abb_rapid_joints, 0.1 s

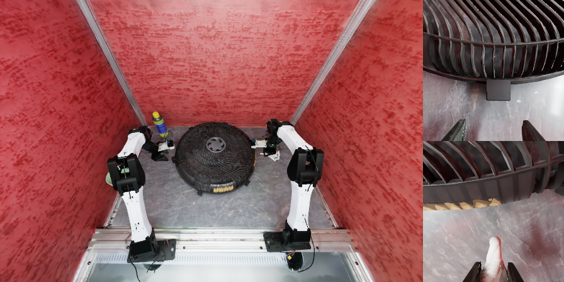R joints -3 131 116 -74 -1 -74, 448 -329 74, 2 0 -100, 94 -33 2, 21. L joints 10 135 118 -73 30 91, 465 298 69, 7 -48 -87, -99 -15 1, 50. Camera -25 52 797, 63 -4 -77, -6 -100 1
T_ROB_R: MoveAbsJ [-3.2,130.7,115.7,-73.7,-1.2,-73.7], vmax, fine, tool0;
T_ROB_R: g_MoveTo 20.6;
T_ROB_L: MoveAbsJ [9.8,135.4,118.2,-73.2,29.9,90.8], vmax, fine, tool0;
T_ROB_L: g_MoveTo 49.7;

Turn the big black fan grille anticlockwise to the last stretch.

T_ROB_R: g_MoveTo 0.0;
T_ROB_L: MoveAbsJ [10.0,135.8,118.2,-74.1,30.4,90.8], vmax, fine, tool0;
T_ROB_L: g_MoveTo 49.5;
